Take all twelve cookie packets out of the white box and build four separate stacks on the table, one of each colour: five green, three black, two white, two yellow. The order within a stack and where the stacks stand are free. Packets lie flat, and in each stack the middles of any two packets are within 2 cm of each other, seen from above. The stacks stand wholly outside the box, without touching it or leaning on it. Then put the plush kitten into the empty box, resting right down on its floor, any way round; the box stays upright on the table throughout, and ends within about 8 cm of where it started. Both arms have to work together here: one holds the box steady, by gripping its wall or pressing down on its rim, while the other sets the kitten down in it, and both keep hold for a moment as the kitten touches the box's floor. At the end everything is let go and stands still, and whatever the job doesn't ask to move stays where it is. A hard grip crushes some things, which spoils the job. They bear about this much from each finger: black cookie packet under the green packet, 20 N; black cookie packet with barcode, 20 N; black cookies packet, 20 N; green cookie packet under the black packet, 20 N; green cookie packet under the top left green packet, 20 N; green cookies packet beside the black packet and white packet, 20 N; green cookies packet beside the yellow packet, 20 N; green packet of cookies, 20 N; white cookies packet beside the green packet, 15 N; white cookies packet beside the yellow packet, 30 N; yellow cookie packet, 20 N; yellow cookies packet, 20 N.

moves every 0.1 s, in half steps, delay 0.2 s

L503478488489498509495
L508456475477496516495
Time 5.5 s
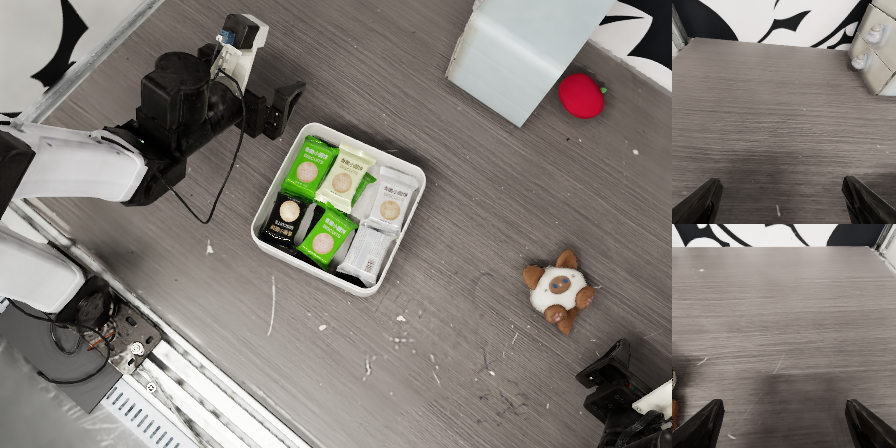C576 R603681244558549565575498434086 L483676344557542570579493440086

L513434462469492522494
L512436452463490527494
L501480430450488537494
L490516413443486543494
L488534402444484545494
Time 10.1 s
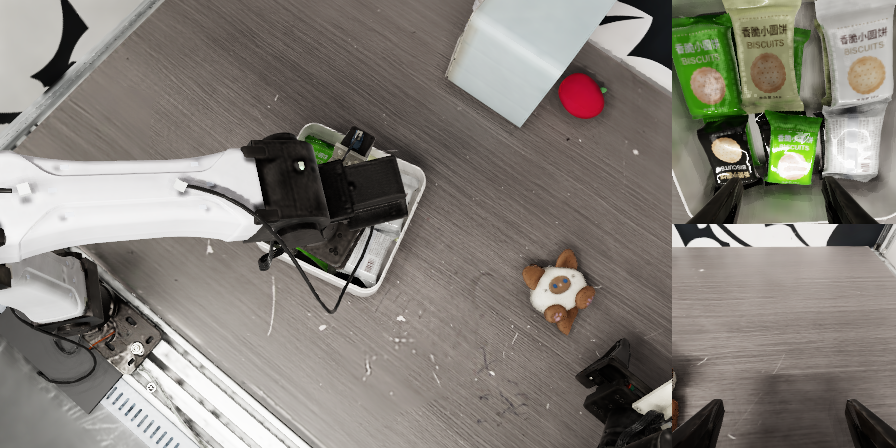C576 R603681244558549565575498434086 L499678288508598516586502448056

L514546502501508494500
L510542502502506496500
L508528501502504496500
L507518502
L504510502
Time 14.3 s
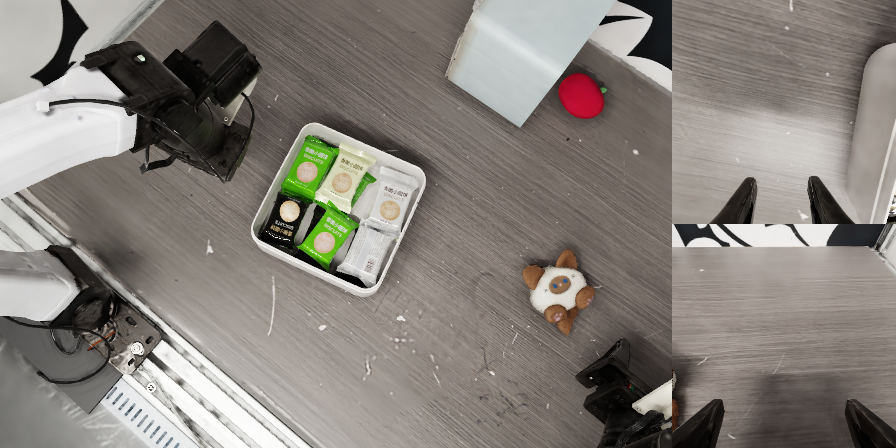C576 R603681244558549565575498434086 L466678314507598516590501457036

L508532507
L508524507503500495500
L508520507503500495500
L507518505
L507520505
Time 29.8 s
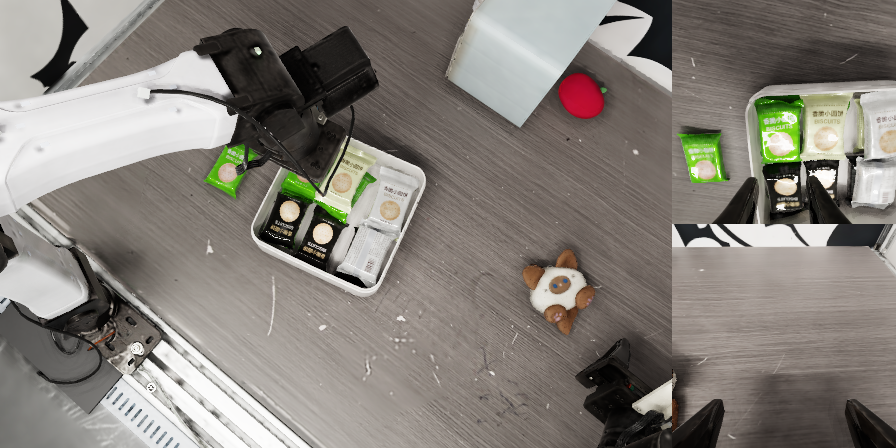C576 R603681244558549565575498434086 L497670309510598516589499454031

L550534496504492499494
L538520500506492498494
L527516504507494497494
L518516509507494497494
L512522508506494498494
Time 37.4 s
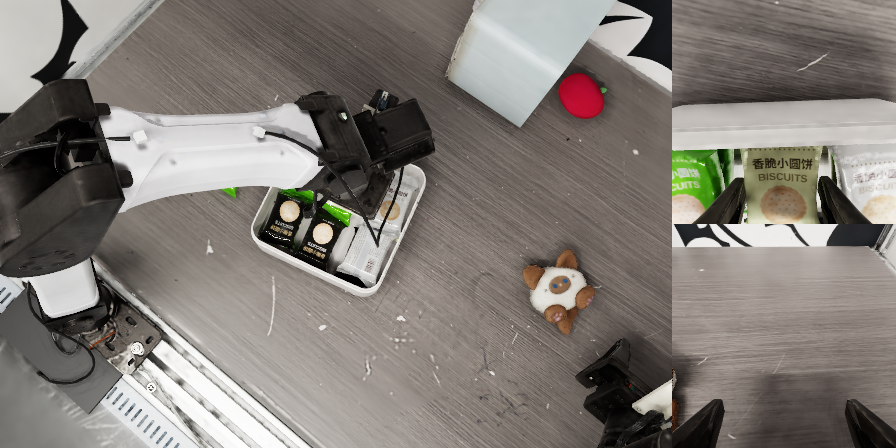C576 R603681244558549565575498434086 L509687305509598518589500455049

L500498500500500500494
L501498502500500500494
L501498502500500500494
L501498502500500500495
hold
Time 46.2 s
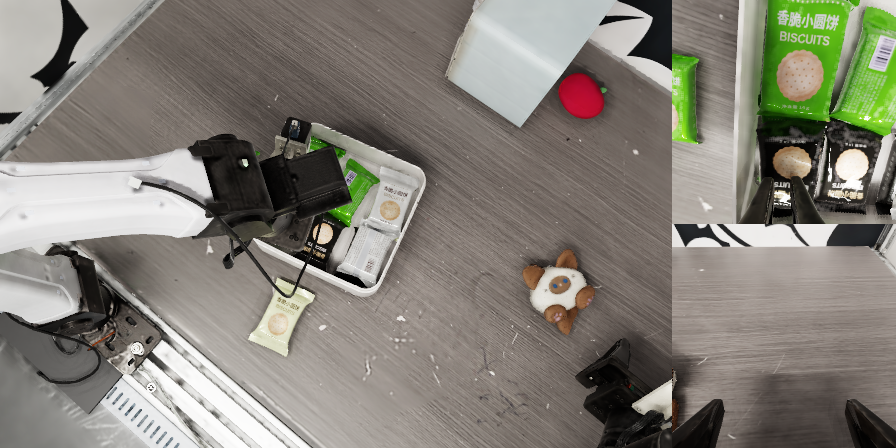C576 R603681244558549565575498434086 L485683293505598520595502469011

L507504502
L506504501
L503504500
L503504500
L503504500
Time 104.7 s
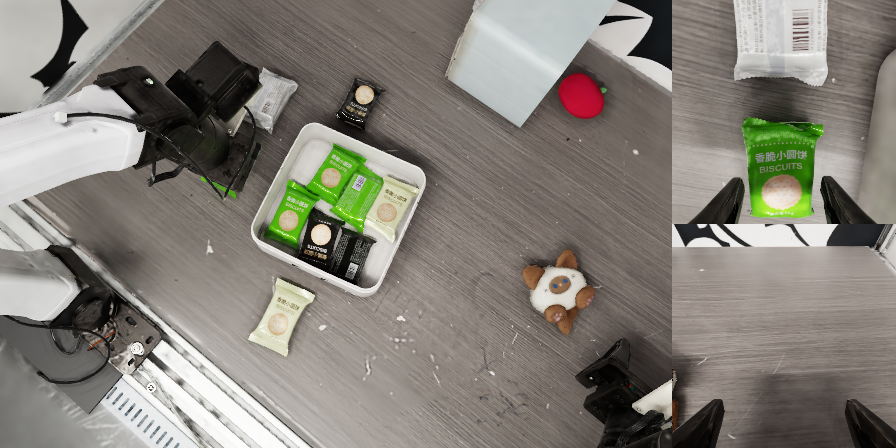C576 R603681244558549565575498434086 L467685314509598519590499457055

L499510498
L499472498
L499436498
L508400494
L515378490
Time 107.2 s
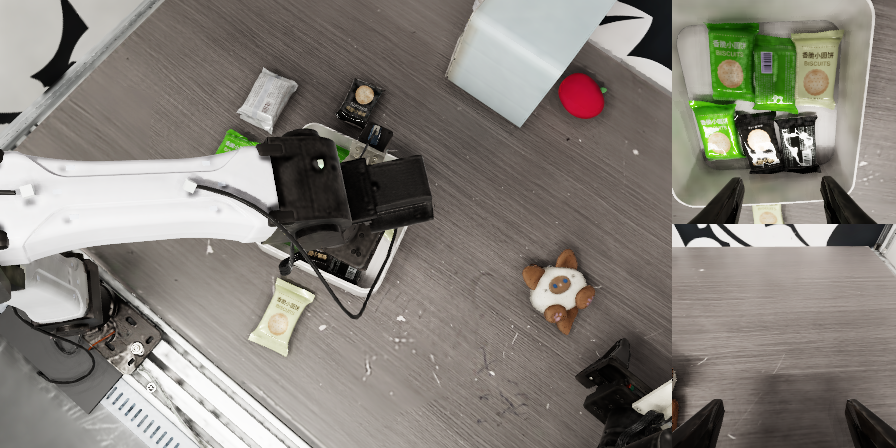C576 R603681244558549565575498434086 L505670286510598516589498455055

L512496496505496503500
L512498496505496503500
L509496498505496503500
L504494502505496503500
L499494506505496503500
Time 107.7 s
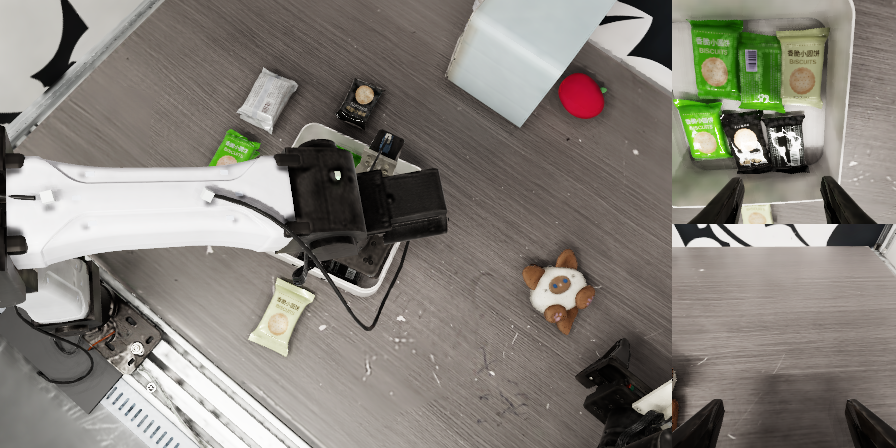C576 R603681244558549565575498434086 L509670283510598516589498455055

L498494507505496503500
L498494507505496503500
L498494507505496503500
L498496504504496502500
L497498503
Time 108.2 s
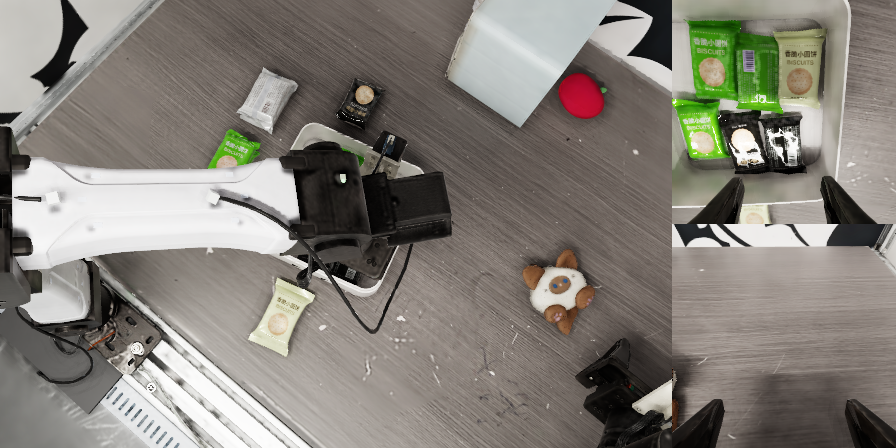C576 R603681244558549565575498434086 L509670284509598517590499456055

hold
hold
hold
hold
hold
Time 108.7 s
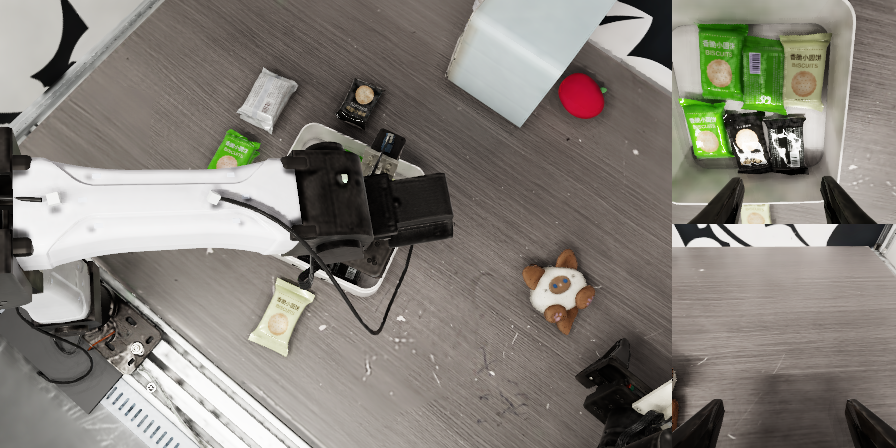C576 R603681244558549565575498434086 L509670284508598518590500457055

L504518499500500500495
L506534498500498500495
L507556497
L506574495500496500500
L505578496
L510574497
L511564501501496494500
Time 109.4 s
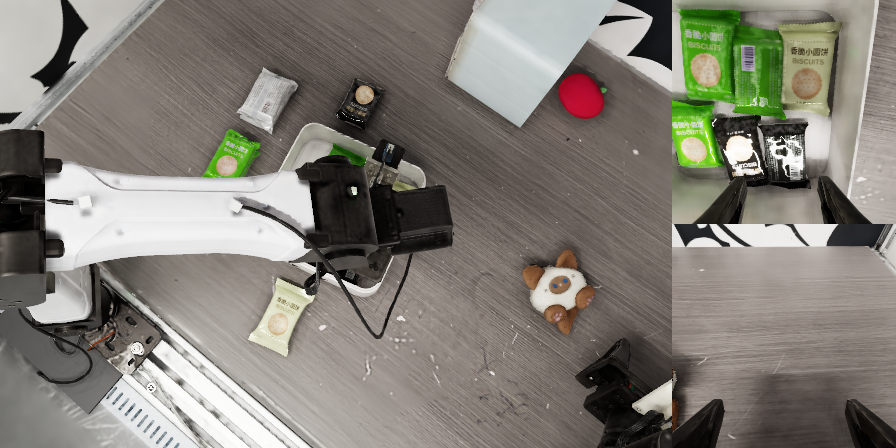C576 R603681244558549565575498434086 L509679283506598518591502458050

L511556501501498494500
L508546501
L506540501
L503528500
L500520500
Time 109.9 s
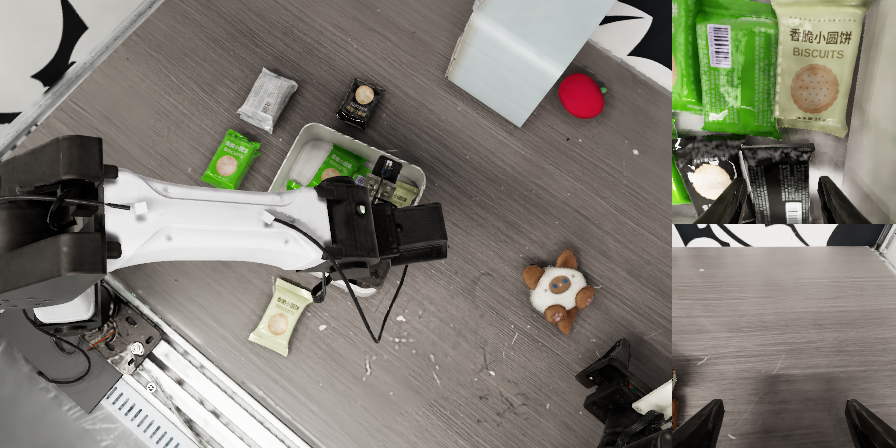C576 R603681244558549565575498434086 L510689283507598518591501459050

L497514500
L497512500
L496514498500500500495
L496512498500500500495
L496510498500500500494
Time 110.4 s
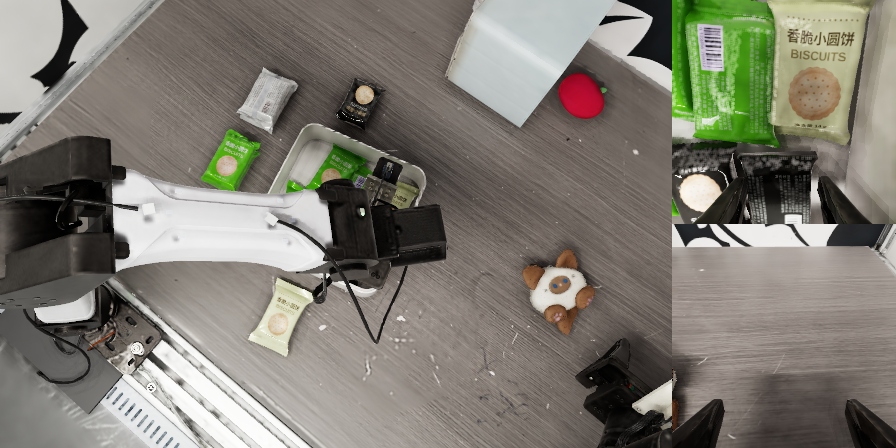C576 R603681244558549565575498434086 L511690284508598519591500459048

L496506498500500500494
L497502500500500500494
L497502500498500501494
L496500501498500501495
L496500501
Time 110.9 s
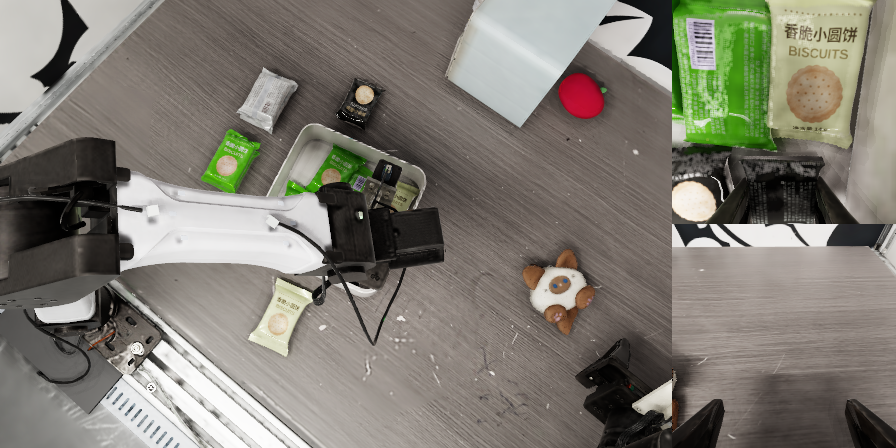C576 R603681244558549565575498434086 L511691283509598519591500459038

L494502499
L496502498
L497466500
L497430503
L498394504
L508366507
L507366531
L498384555
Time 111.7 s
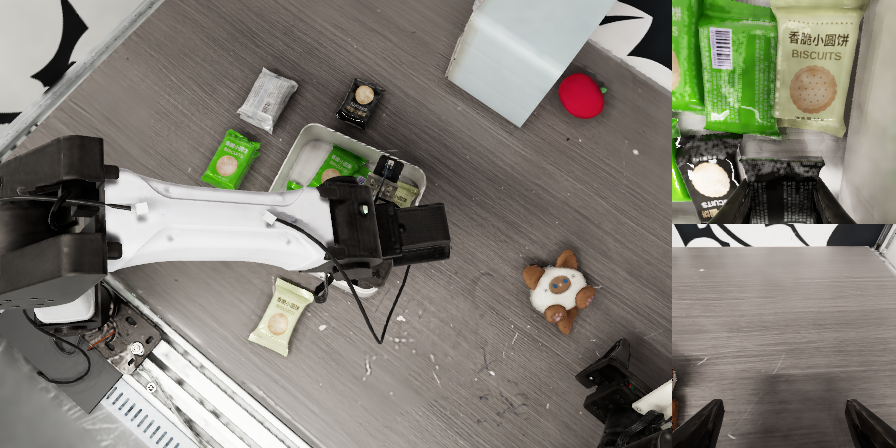C576 R603681244558549565575498434086 L511682283507598519591501459037

L491422579
L491448584
L495468568500508503500
L504482566498510501500
L509488569498510501500
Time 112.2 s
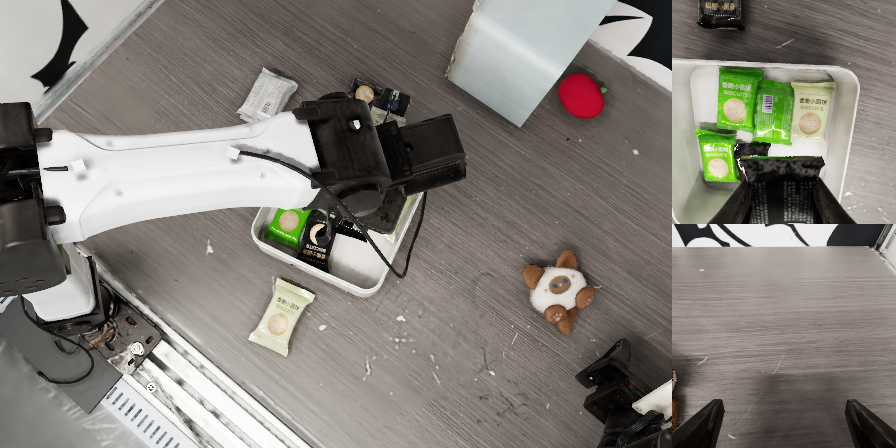C576 R603681244558549565575498434086 L511668298508598519593500463037

L513488567499510498500
L513486574500510497500
L514484578499510496500
L516484572499510496500
L514486576499508496500
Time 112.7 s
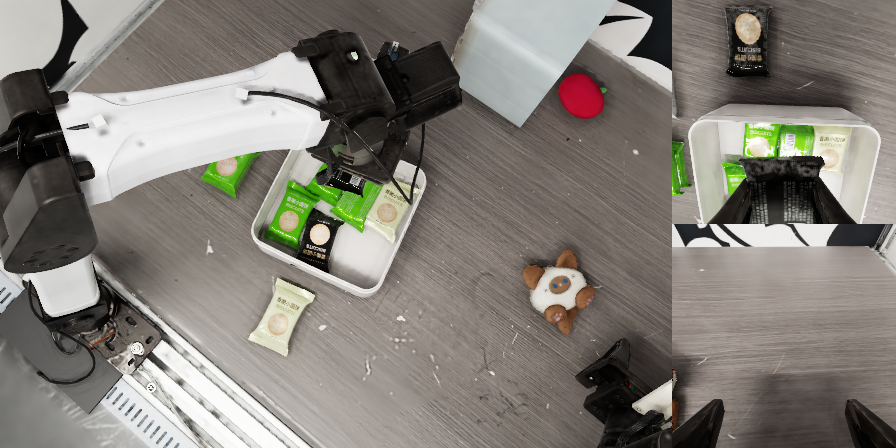C576 R603681244558549565575498434086 L511668312506598519592502461037

L514486576500510497500
L514486568500510497500
L513490574500508497500
L511494578499508496500
L514494571499508496500
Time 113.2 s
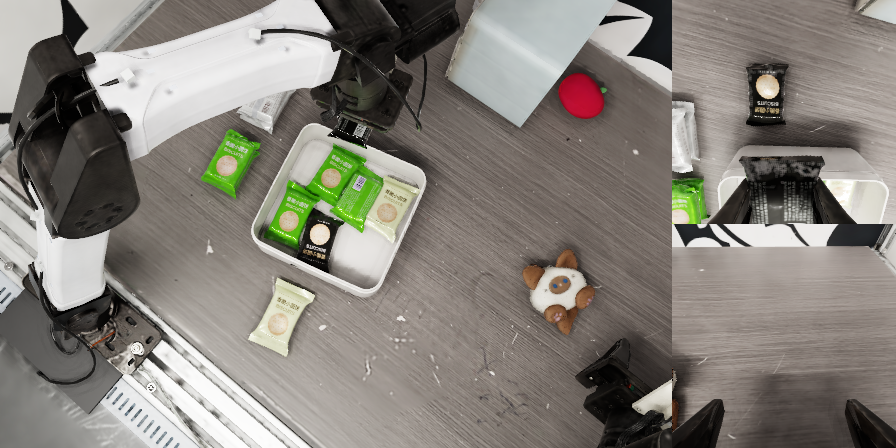C576 R603681244558549565575498434086 L512668328506598519592502460037

L511514565499508496500
L511526552500508497500
L512532544500508497500
L518532535502508493500
L521524527505506491500
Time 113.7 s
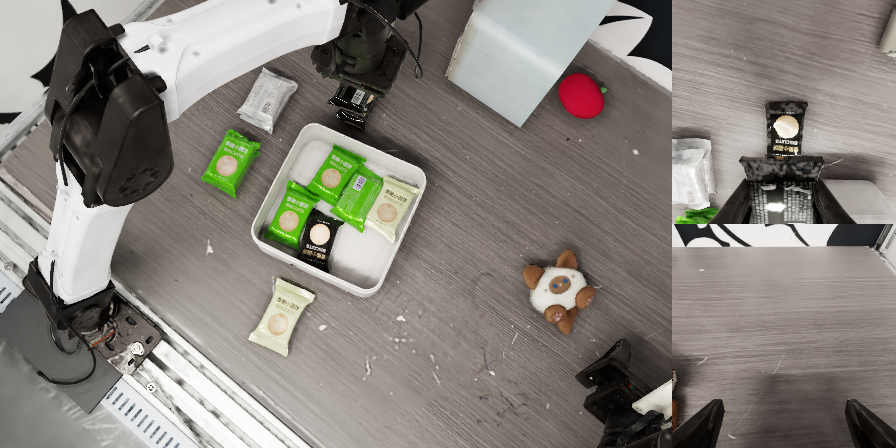C576 R603681244558549565575498434086 L511674339504599516591503459037

L519518518505506491500
L517518512504504492500
L514516512502504493500
L514514512502504493500
L514514512502504493500
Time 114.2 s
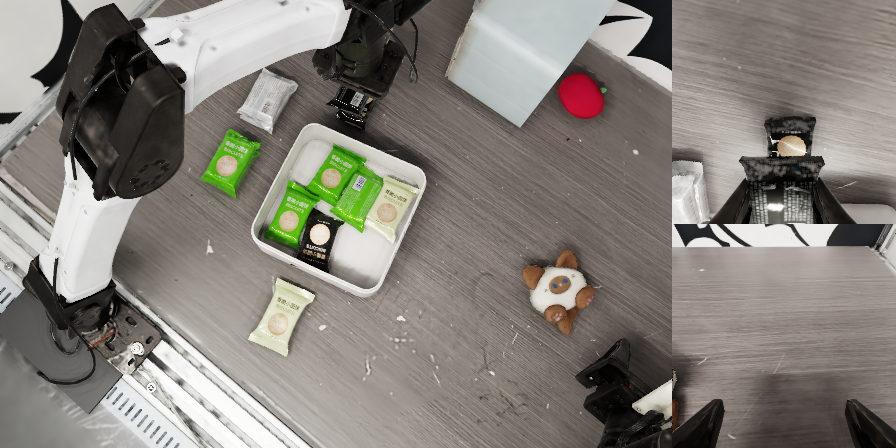C576 R603681244558549565575498434086 L512680341505598517591502458037

L513516510502502493500
L512518508501502494500
L512512508
L513506510502502496500
L510500510502502496500
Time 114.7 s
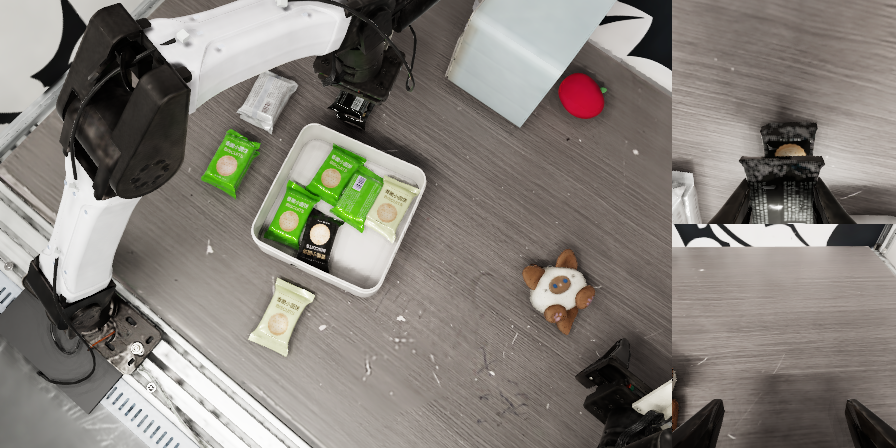C576 R603681244558549565575498434086 L512683341506598517591502458037

L510500510
L509498508
L509498508
L509498508
L508496507
L507496505
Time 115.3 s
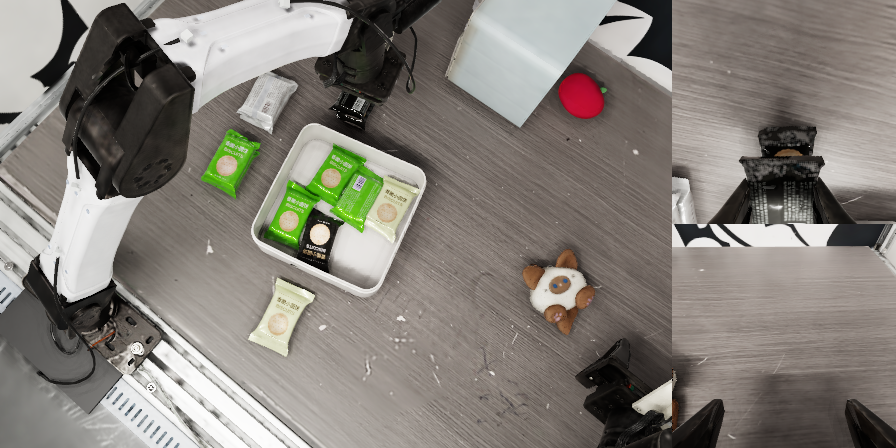C576 R603681244558549565575498434086 L513684341506598517591501458037

L505494506
L505492506
L504494505
hold
hold
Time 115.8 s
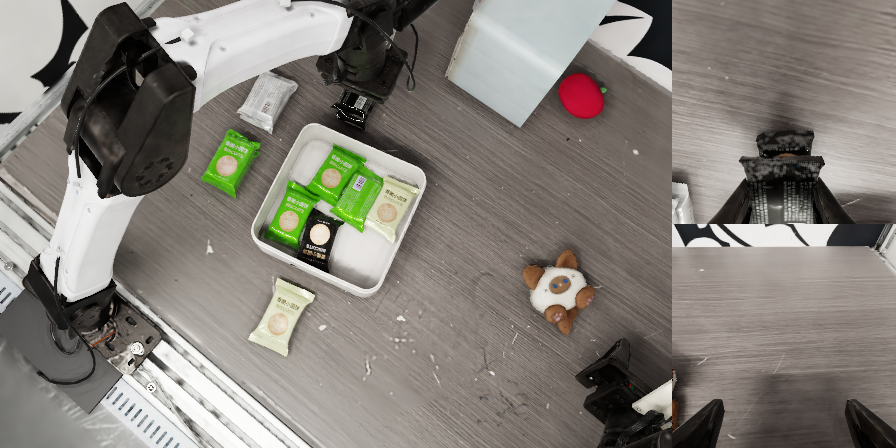C576 R603681244558549565575498434086 L514683342508598518590500457037

hold
L499514498
L499526498
L497526497500500500518
L495524494498500501518
L495518494498500501511
L496512495
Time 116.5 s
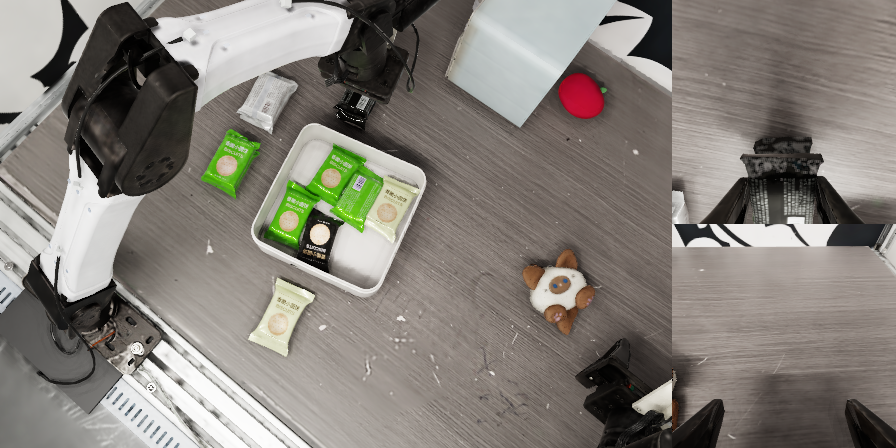C576 R603681244558549565575498434086 L514685343509598518590500457054

L495512494
L492512493
L492476493
L496438495
L497402490
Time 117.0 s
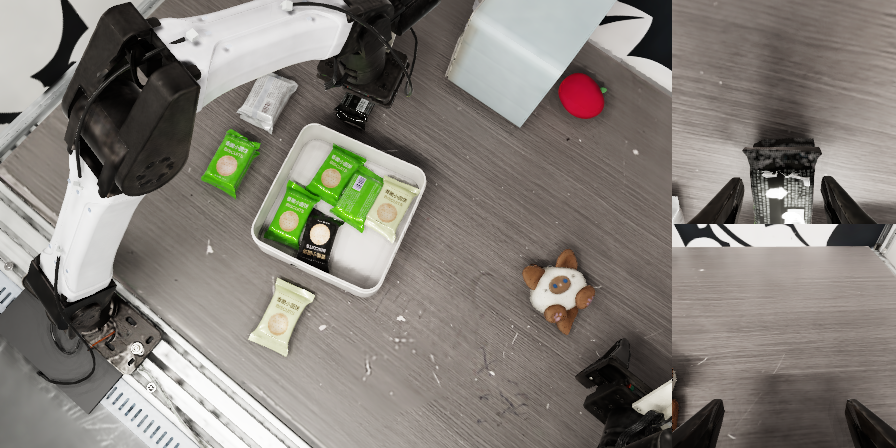C576 R603681244558549565575498434086 L514686342509598518590500457055

L496378483
L481398451500502500495
L467418424500504500495
L469436420500506500494
L474454416502506499494
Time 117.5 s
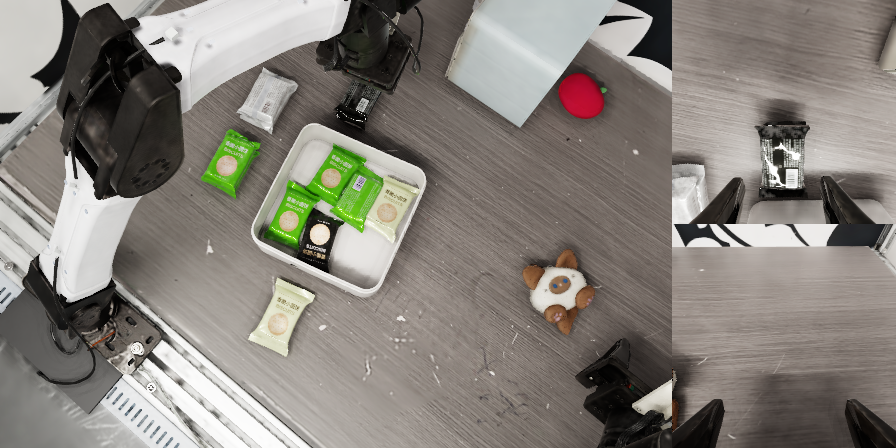C576 R603681244558549565575498434086 L512674339508598517590500456051

L478470418503504497494
L477480426503500497494
L482482430505502493494
L486486434508502491494
L487488442508500491494
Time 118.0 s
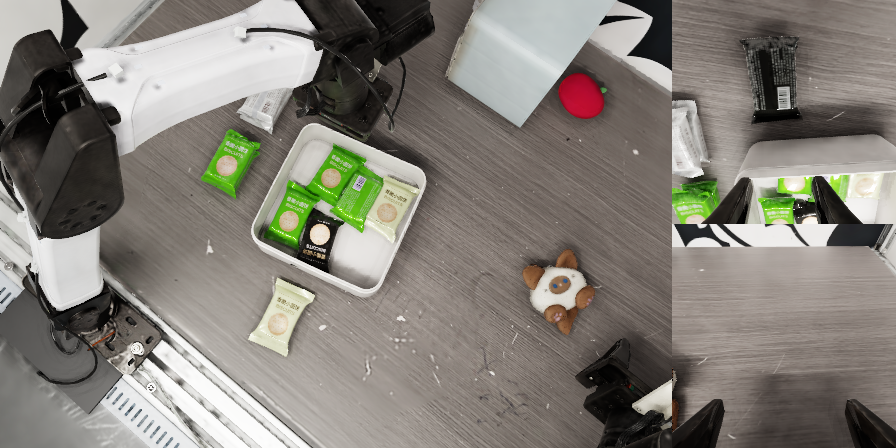C576 R603681244558549565575498434086 L506672322506599514587502450040

L492508452508498491494
L498522468510496490494
L498532478508494491494
L504526492508494491494
L514514504510496490494
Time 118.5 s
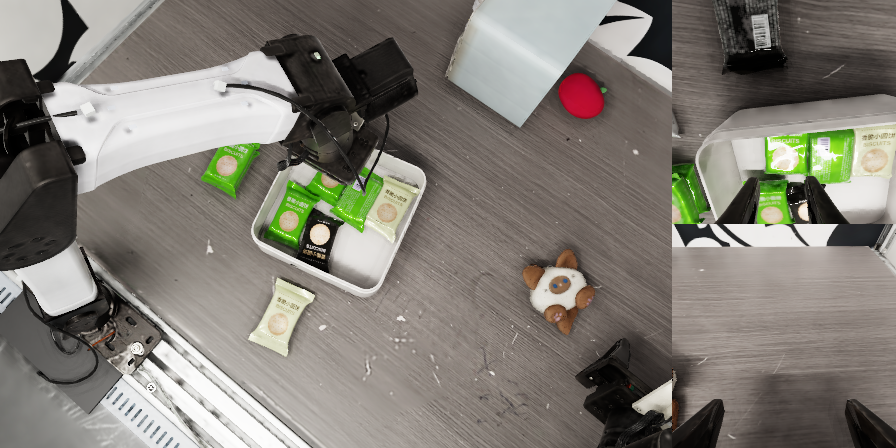C576 R603681244558549565575498434086 L501680310505599512586502448029

L518508509511496488494
L513508507508496491494
L508508504508496494494
L505508503507496497494
L505508503506498498494
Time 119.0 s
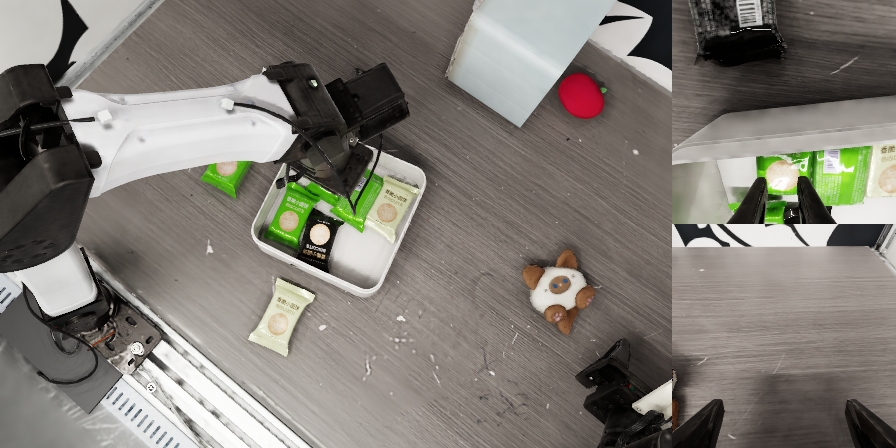C576 R603681244558549565575498434086 L502685310509599514586500449018

L505510503506498498494
L504514502
L500512500
L500506500
hold
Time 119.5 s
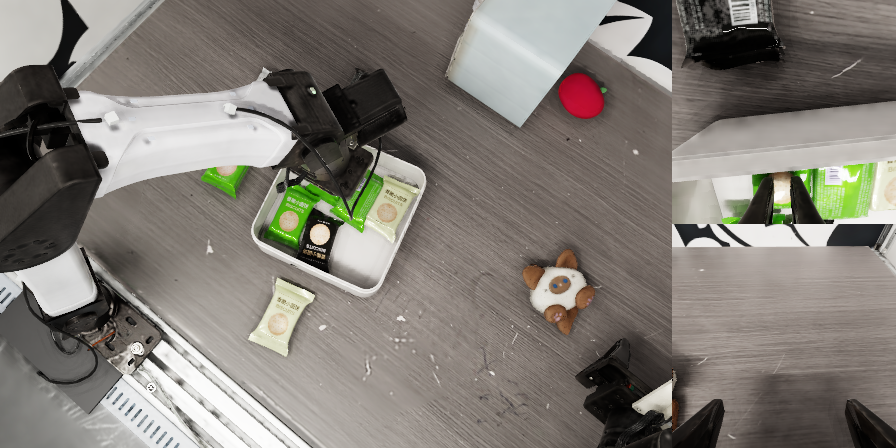C576 R603681244558549565575498434086 L503688310511598515586499449011

hold
hold
hold
hold
hold
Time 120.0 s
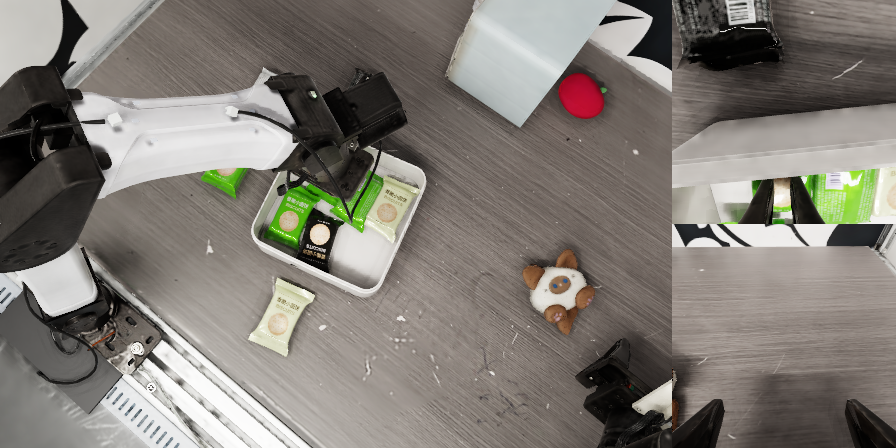C576 R603681244558549565575498434086 L503688310510598517586500449011

hold
hold
L491502505
L483504508
L476504512
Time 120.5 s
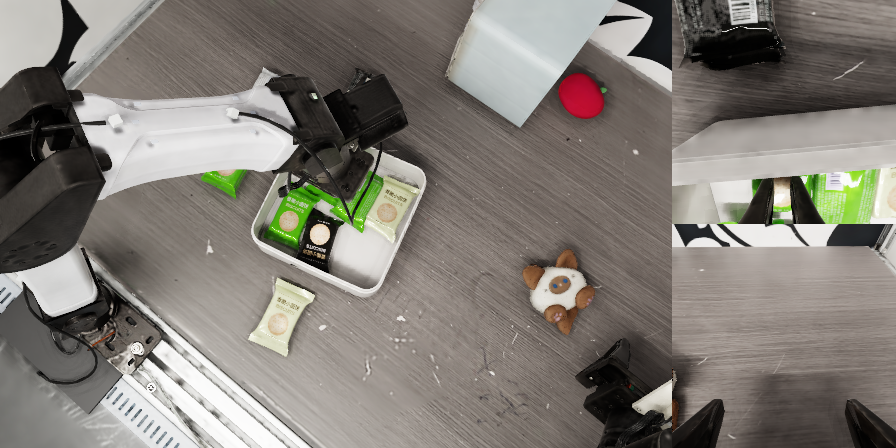C576 R603681244558549565575498434086 L503688310510598517587500450011

L473500511
L473498511
L478498508
L487472500
L496446495
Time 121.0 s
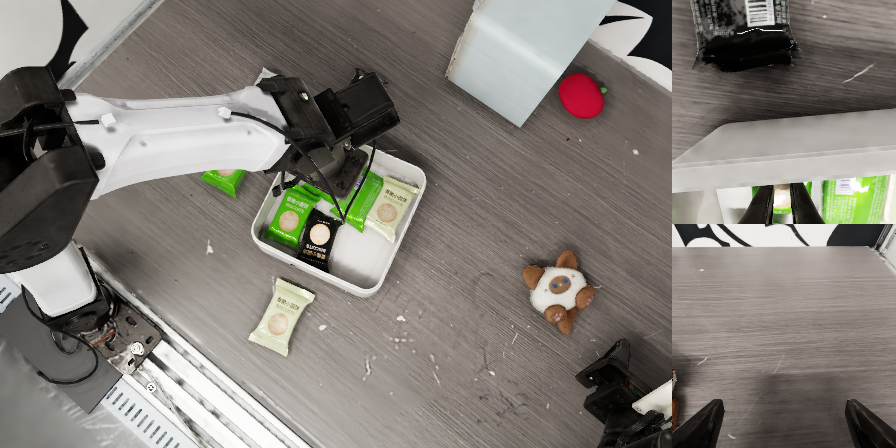C576 R603681244558549565575498434086 L502688312512598518587499451011

L492446491498502504540
L492450491498502501540
L491462492500502497523
L495466494
L500472497
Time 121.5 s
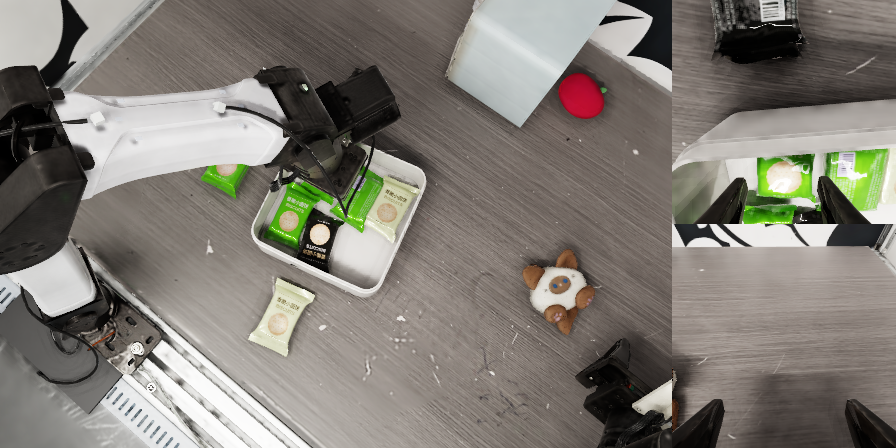C576 R603681244558549565575498434086 L500685311508598516587501451051

L500476497
L500480497
L500480497
L500480497
L500482497
L502486499
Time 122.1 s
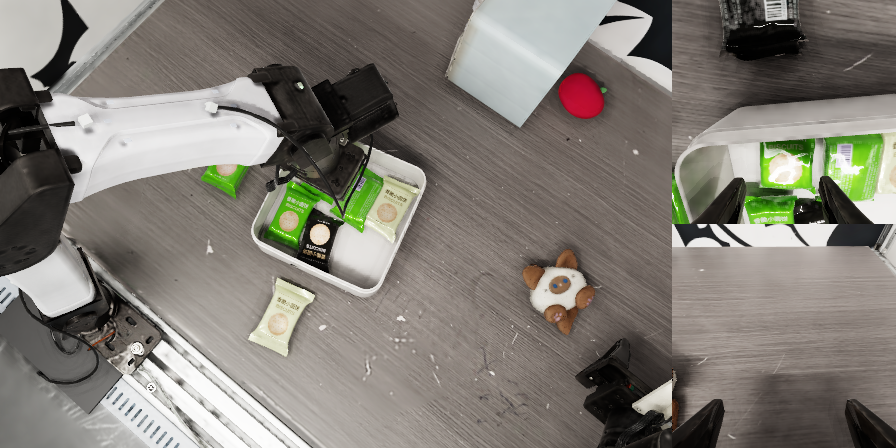C576 R603681244558549565575498434086 L500683310509598517587500450052

L502494499
hold
hold
L503500500
L503500500
